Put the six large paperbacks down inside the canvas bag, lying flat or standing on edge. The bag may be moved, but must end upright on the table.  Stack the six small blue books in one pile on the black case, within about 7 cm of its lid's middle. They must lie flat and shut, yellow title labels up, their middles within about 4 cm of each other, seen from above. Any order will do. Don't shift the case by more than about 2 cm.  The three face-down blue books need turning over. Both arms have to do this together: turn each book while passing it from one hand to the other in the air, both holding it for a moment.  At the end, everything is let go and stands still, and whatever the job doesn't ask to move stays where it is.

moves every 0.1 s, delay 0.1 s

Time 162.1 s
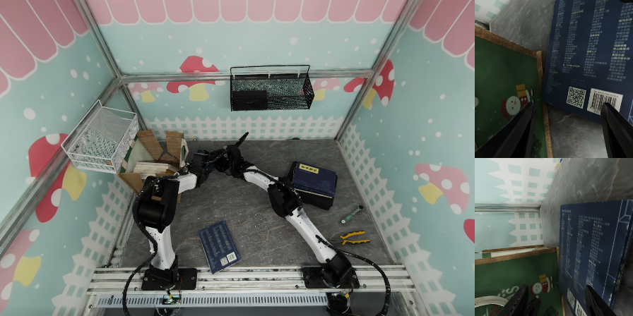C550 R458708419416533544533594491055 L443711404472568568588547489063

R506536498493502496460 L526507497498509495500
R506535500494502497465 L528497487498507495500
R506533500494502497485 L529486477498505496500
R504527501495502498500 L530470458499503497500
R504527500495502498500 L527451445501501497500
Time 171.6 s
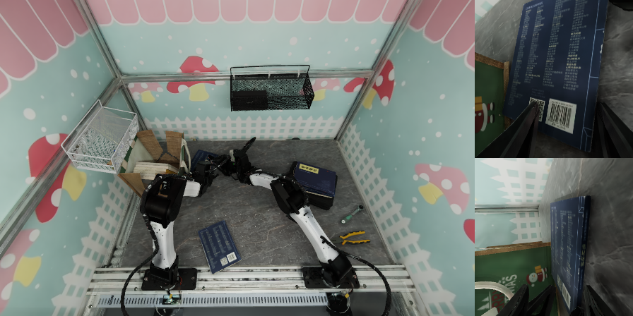C550 R467711416416530544529595490054 L453719405488563577592536486057

R499502500 L484496490497496504500
L484492490497496504500
L484488491497496504500
L484485493498496504500
L484482495499495504500
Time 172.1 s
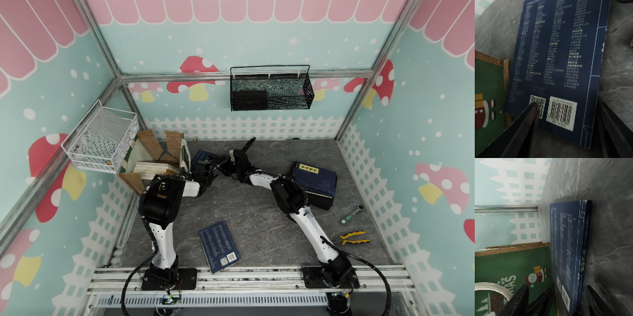C550 R467712416416531544529595489054 L452718403488565575592536484057

L484479497500495504500
L484476499501495503500
R494499502 L486477501502495503500
R487499504 L487479503503495503500
R482499506 L487481505504494503500
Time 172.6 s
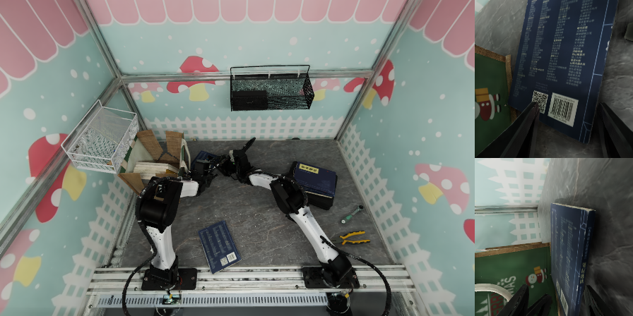C550 R466712416416531544529595488054 L452717401488567573592535482057

R480501504 L487481505504494503500
R481504504 L487481505504495503500
R482506505 L487481505504495503500
R489507503 L487481505504495503500
R493506497 L488483505504495503500
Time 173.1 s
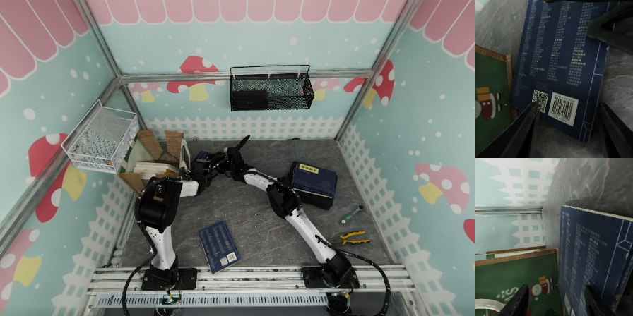C550 R459710420416529545527596490054 L452716401488568573592535482057

R496506493498498498500 L489486505504495503500
R497507494498498498500 L490488505504496503500
R497506494498498498500 L491489506504496502500
R497506494498498498500 L492489506504496502500
R498508495498499498500 L493491506504496501500
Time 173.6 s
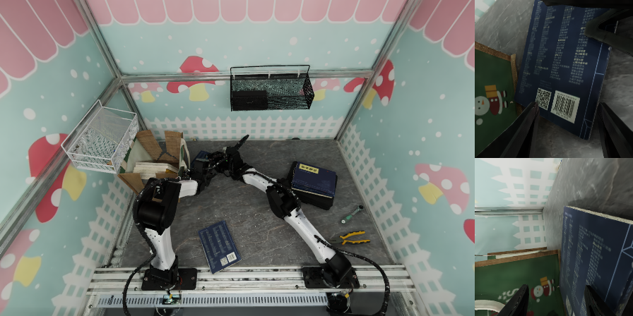C550 R457710420416529546527596490054 L449714401484567573591538485057

R499506496 L502496503
R501502500 L523509497498508496500
R504501503 L524512496497508495500
R504500503 L521513495497508495500
R503499503 L517513495496507496500
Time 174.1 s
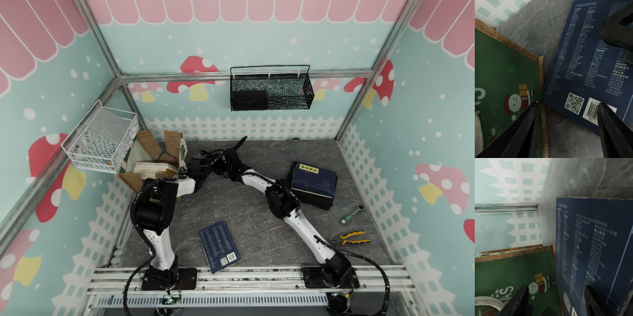C550 R456712418416531544529595488054 L444709404476561575590543494057

R501498502 L511513495496505496500
R501498501 L507513495496504497500
R501498501 L504512495496502498500
R501498501 L502510496497501499500
R501498501 L500507497
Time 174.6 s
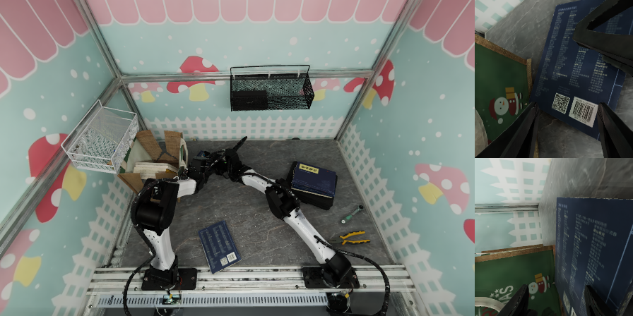C550 R456712418416531544529595489054 L448710403482563576592539489057

R501498501 L499507497
R501498501 L499506498
L499505498
L499504499
L499502499
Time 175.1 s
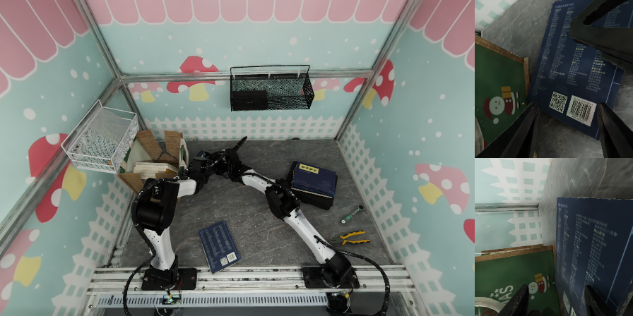C550 R456712418415531544529595489054 L448711403483564575592538488057

R501498501
hold
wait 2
R513498494
R526497487
R540496479
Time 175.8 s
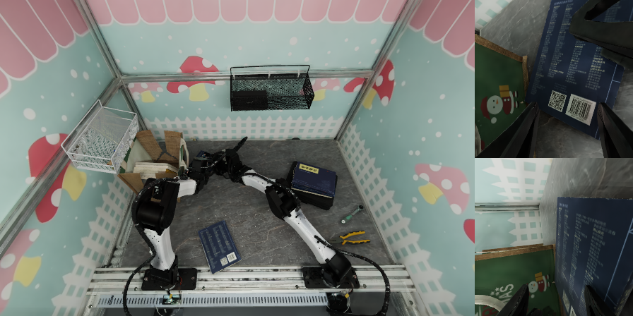C550 R456712418415530544528595490054 L448712403483565574592538488057

R547494477
R547491475501498501500 L508499509500499497500
R542481472504496502500 L517499518499497493500
R537478467504493501500 L523498528499496490534
R533476463505491500500 L525496532500496487534
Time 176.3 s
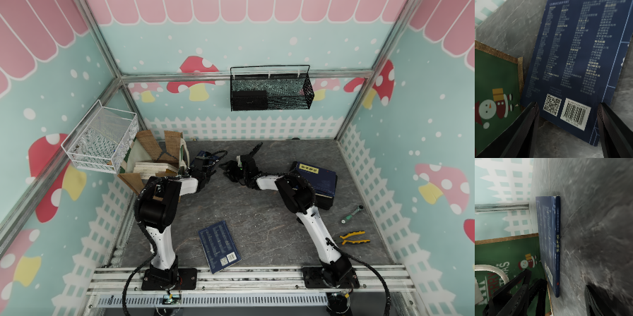C550 R478715406417536543532593484054 L450713405483566573593536489064

R529474459505488499500 L519498539499495485519
R527472457506486499500 L515503544498495482500
R526469457506485499500 L512506550497495481500
R526469456506485498500 L509507550496495480500
R515474469505488499500 L504508550496495481500
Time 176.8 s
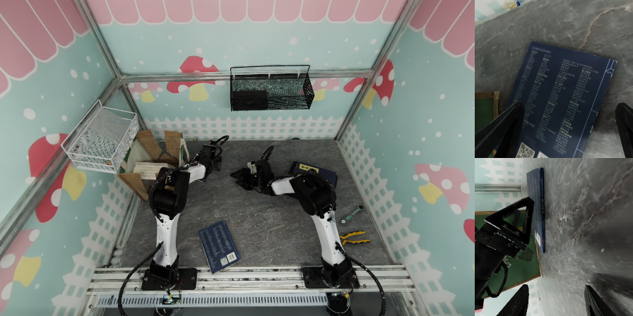C550 R494712390415542532539591487054 L459713423491568573598519495090

R504480482505491501500 L503507550496495481500
R496486492504494502500 L504508544496497484500
R495491494502496501500 L504509538496498488500
R496491496502497501500 L503510531496499492500
R496491497502498502500 L502510529496500495500
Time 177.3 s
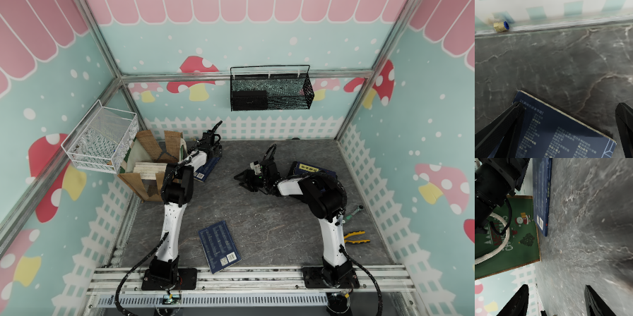C550 R497708385413542527541591492054 L460716444498569572600501502090

R496490498502498502500 L500512522496501497500
R496490499502499502500 L497515516497501498500
R497491500 L496518506496501498500
R498492501 L495519501497501499500
R499495501 L496517500
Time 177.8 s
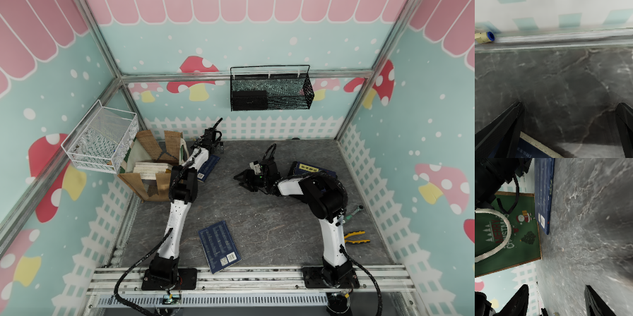C550 R497707384413541526541591493054 L461721452499571570600499502090

R499498501 L497516501
L497516501
L497516500
L496516494497501499500
L496516488494501499500
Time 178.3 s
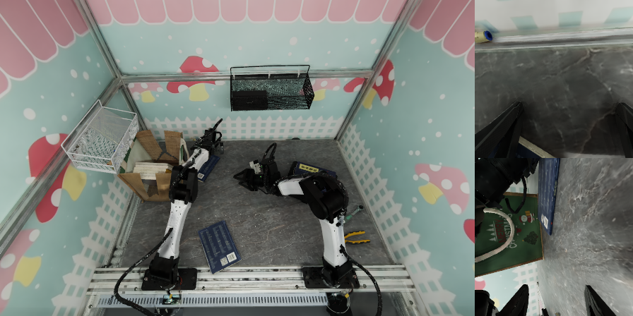C550 R497706385412540527540591495054 L461722453499570571600499502090

L496517482492501499500
L495517476488501499500
L495518471486501499500
L495518468484500499500
L495518466483500499500
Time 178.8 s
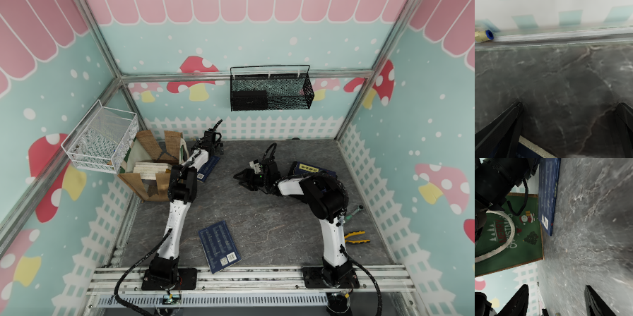C550 R497706385412540527540592495054 L461721451500570572600499502090

L496518465482500499500
L496518464482500499500
L496518462482500499500
L496518461483500499500
L497518460483500499500
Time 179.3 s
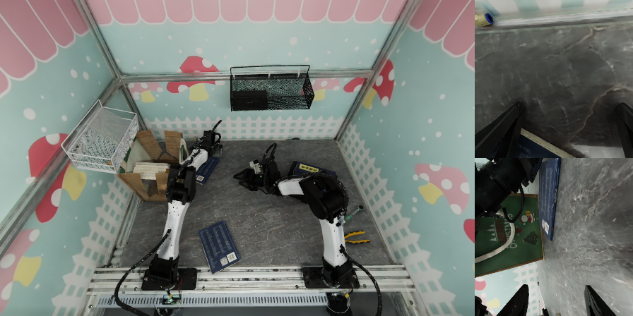C550 R497706385412540527540592494054 L460721446500574567600499502090

L496518461484500499500
L497518461484500499500
L496519461484500499500
L496520461484500500500
L496520460484500500500
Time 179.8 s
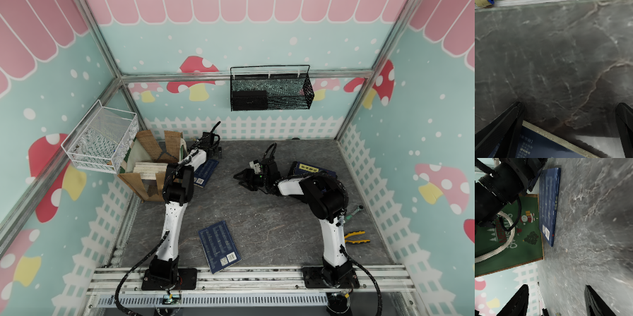C550 R497706385412540527540592495054 L459721441499577564600498503090

L496520459484500500500
L497521458484500500500
L497521458484500500500
L498521458483500500500
L498521457483500499500
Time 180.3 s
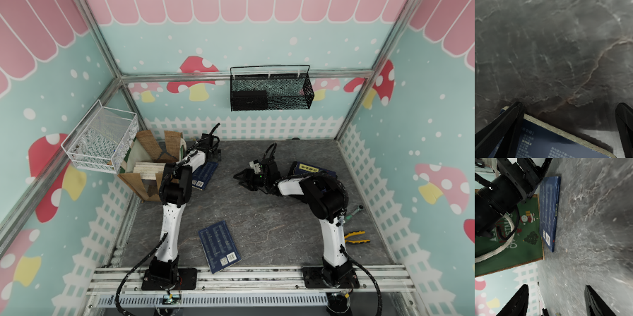C550 R497706385412540527540592495054 L459720434499579561600499503090

L498522456483500499500
L498521455482500500500
L498520456482501500500
L499519457483501500500
L499519460484501500500
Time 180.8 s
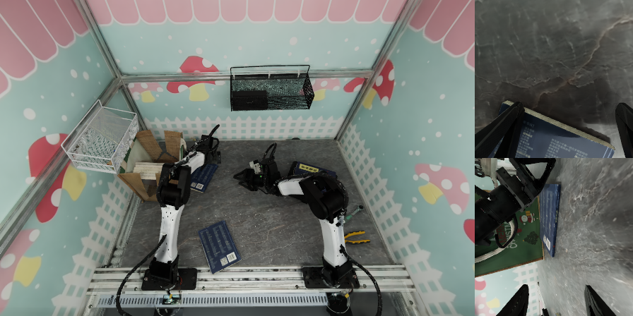C550 R497706385412540527540592495054 L459719429499581558600499503090

L499519465485500499500
L499510472486500499500
L499502475486500499500
L500494474487500500478
L502486476489501500478
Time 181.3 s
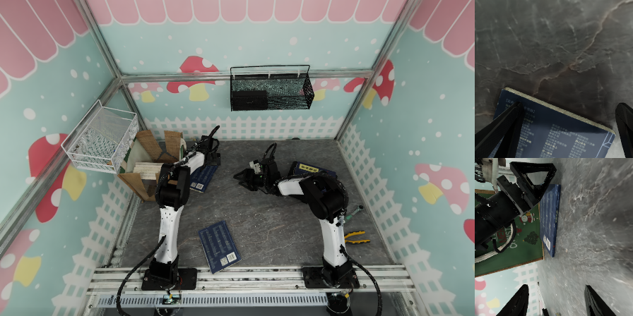C550 R497706385412540527540592495054 L458720425498584554600500503086

L509486466495501504487
L517485456501502507500
L521485448505503511500
L522486451509503513500
L517485462513501513500
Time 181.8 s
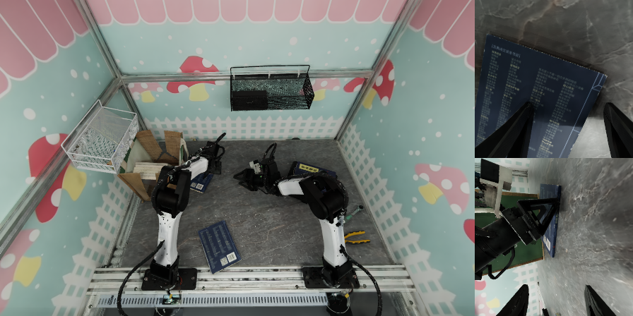C550 R497706385412540527540592495054 L462720411493588548600507501069

L510481469516499512500
L501482472515498510500
L496485474513498509500
L493486487510498505500
L494487497507497503500
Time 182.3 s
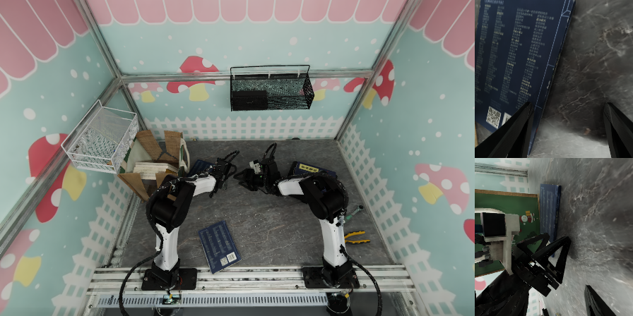C550 R497706385412540527540592495054 L468720392482579558597524498069

L495487504505498501500
L496488504504498500500
L497488504504499499500
L498488504504499499500
L499489503504499499500
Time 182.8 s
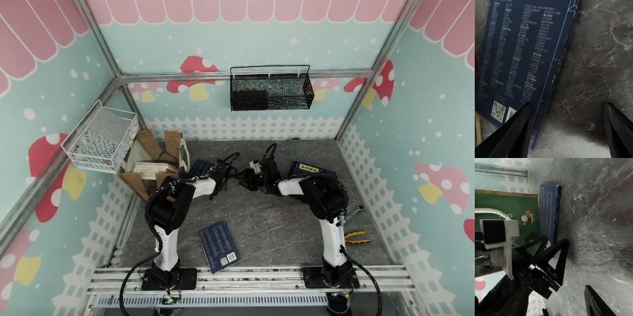C550 R497706385412540527540592494054 L468719391479578560597526500069

L499490503503499499500
L499493502
L500497500
hold
hold
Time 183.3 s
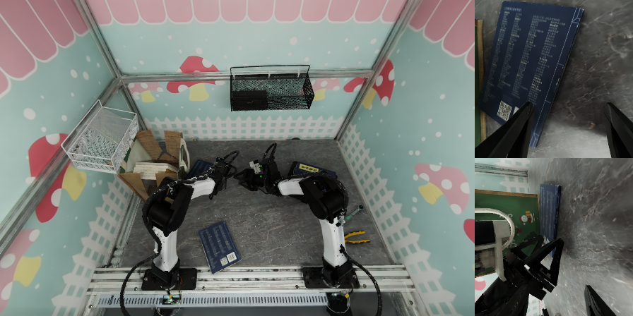C550 R497706385412540527540592494054 L467716392479576562597525501069

hold
L495503510499503503500
L490505521498505506500
L488507529497506508500
L488510535497507508500
L490517527496507507500
L492521520495506505500
L492519515496505503500
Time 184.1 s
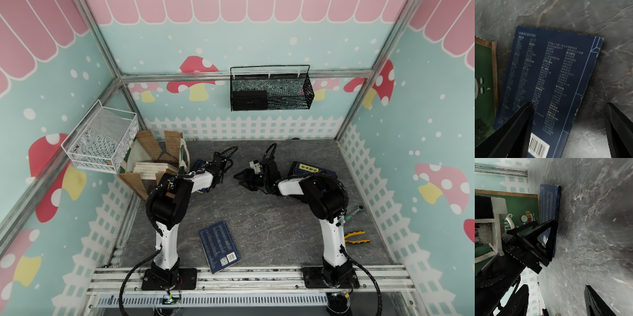C550 R497706385412540527540592494054 L462715401476574563595532499069

L492515514497504501500
L492511515498504500500
L493509518498504499500
L494509520498504499500
L493510521498503500500
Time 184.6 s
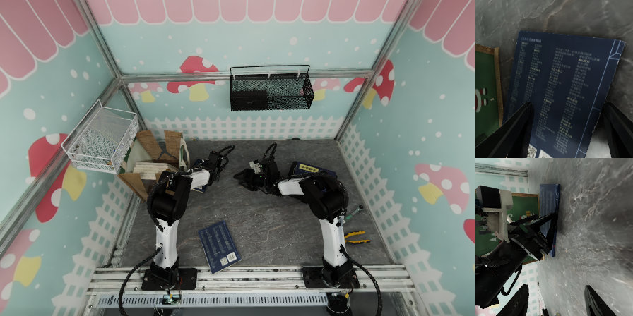C550 R497706385412540527540592494054 L457718406476575562594534496069

L492511519498503500500
L491512519497502500500
L491512518497502500500
L490512517497502501500
L493513510496503501500
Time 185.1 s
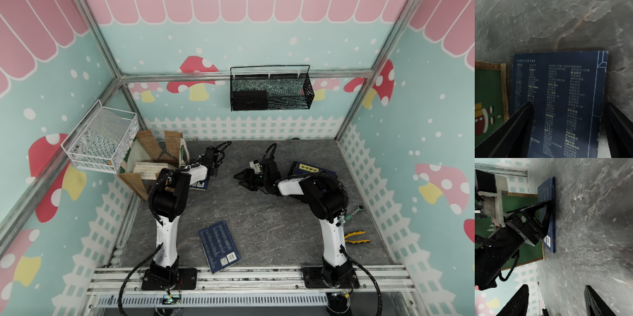C550 R497706385412540527540592494054 L455717412477574563594533496069

L497516505495503501500
L509513497495503500500
L518510492495503500500
L518508480496503500500
L516506470496503500500
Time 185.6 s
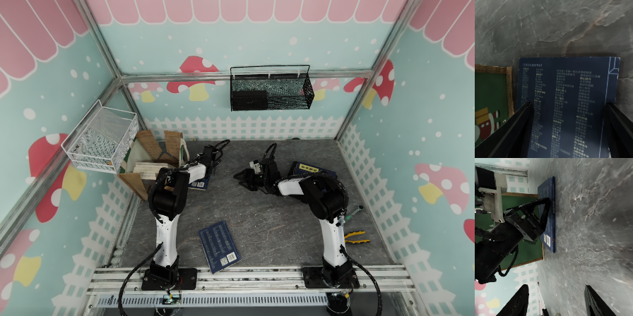C550 R497706385412540527540592494054 L453716414475574563594534497068

L510506458496503500500
L504504455496502500500
L499498458
L499493462
L501494476
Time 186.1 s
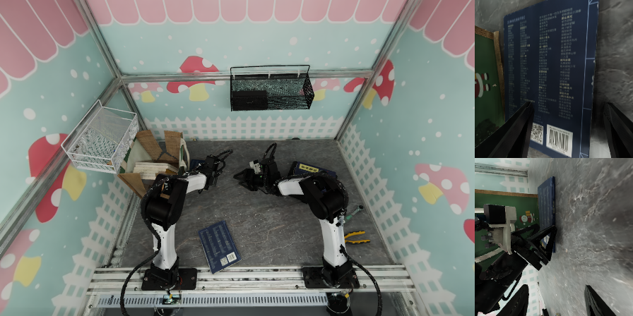C550 R497706385412540527540592494054 L455718396476577559594535493068

L503496491
L503498502
L502501502
L502502502
L502502501
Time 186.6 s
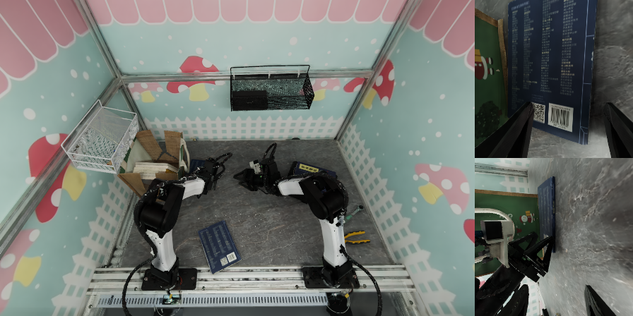C550 R497706385412540527540592494054 L455716392476576560594534494068

L502502501
L502502500
L501503500
L501503500
L501503500
L500503500
L500503500
L499509499
L498515498
L493517498
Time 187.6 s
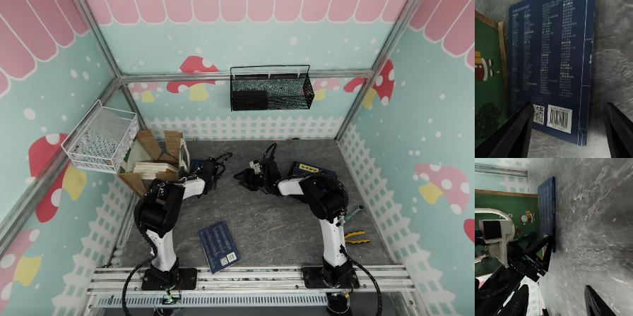C550 R497706385412540527540592494054 L455716393477575561594534494068

L488515498
L485508499
L481505499
L479504497
L478503494497501500500
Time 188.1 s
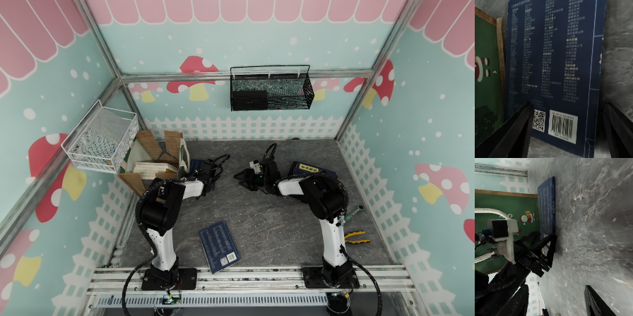C550 R497706385412540527540592494054 L452719393477574563594533495068

L483503492497501501500
L486503492496501502500
L486503492496500503500
L486503491496499503500
L486499491496499503500
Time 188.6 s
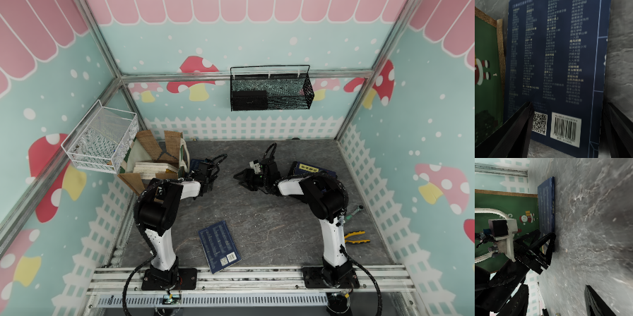C550 R497706385412540527540592494054 L451719394480574564595531494068

L485495491496499503500
L486492492496499504500
L486489492496498504500
R487502510500501500492 L485485494498498504500
R474504521500502500492 L485482496499497504500
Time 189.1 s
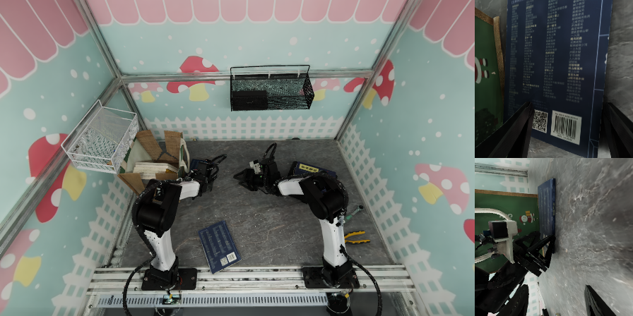C550 R497706385412540527540592494053 L451719392482576562595530491068

R463504530500503501495 L484480498499497504500
R459502533499504501500 L484479499500496504500
R461501534498505501500 L484482501500496504500
R463502535498505500500 L484484501500496504500
R465506531498505500500 L487486502501496504500
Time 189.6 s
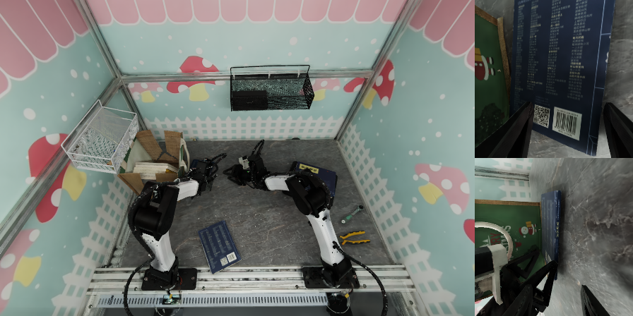C550 R481708395412538528539592495047 L451716391483577561595529490068

R466510526497504499500 L490487502501496504500
R469514517496504499500 L490487502501496504500
R471516511496503499500 L490487502501496504500
R483511506497503499500 L490487502501496504500
R493505505498502499500 L490488502501496504500
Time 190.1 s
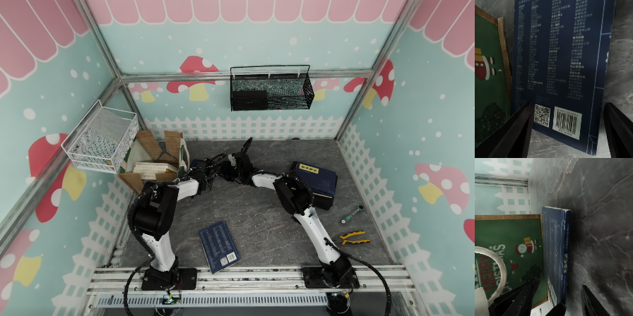C550 R467713403413539530539592493047 L451715391483578561595529489068

R500499505 L490488502502496504500
R500495506 L490488502502496504500
R500494506 L490489502502496504500
R500495506 L490490502502496504500
R500496505 L491493502502497503500
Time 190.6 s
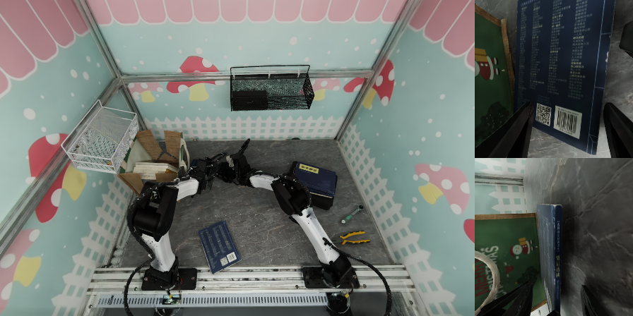C550 R466714403413540530540591492047 L451714391482577561595530490068

R501499503 L492497501501497503500
R502502501 L493501499500498502500
R502503501 L493502499499498502500
R502503501 L494503499
R502502501 L494503499
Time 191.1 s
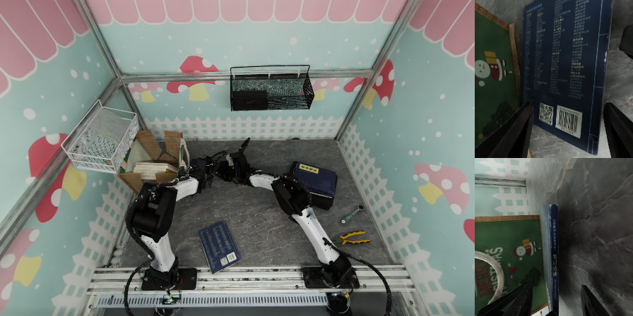C550 R465713403413540530539592492047 L451712392481576562595531491068

L494503498
L494503498
L495503498
L495503498
L495503498
L495503498
R491499501500499501500 L495503498
R482499502499497501500 L495503498
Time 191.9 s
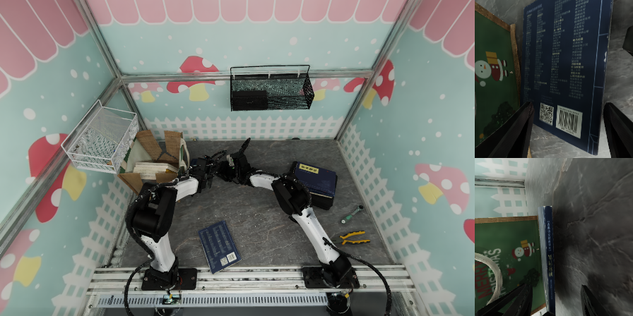C550 R466714404414540531539591491047 L451712392480576562595531492068

R475499504499496501500 L495503498
R473500502498495501500 L495503498
R471503497497494500500 L495503498
R470505494496493500500 L495503498
R478506492495494499500 L495503498
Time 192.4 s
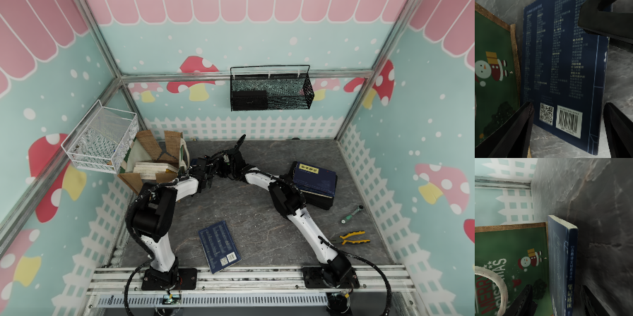C550 R458712409412537530537593494047 L451712392480576562595531492068

R488508490495496499500 L495503498
R496507490496497498460 L495504498
R498504492497497499460 L495504498
R497501492498497500475 L496505497
R496499491498497500490 L497508496
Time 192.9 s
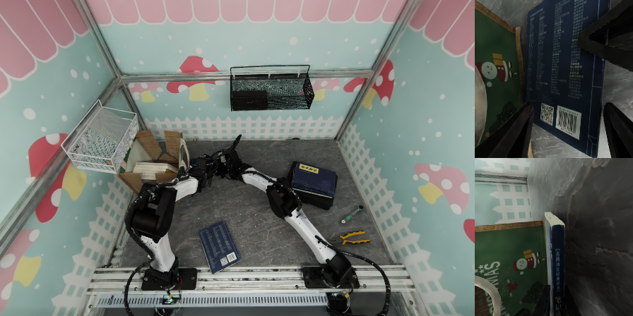C550 R455714409412539527538592493011 L450710393479575563595532494068

R496500491498498500490 L498509495497500501500
R497500492498498500490 L498510495497500501500
R497501492497498500490 L498510495497500501500
R497501492497498499490 L498510495497500501500
R497501492497498499490 L498510495497500501500
